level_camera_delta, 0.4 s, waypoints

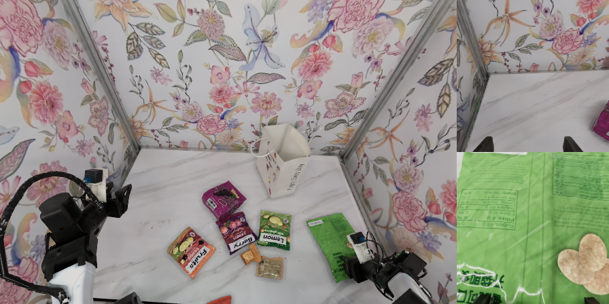R 441 805 241, -17 75 64, 96 -3 29, 62. L -335 535 359, 13 28 95, 99 -1 -13, 58. Camera 834, 0 72 69, 100 0 0

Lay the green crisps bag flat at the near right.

R493505503504499507498 L500500500500500500499
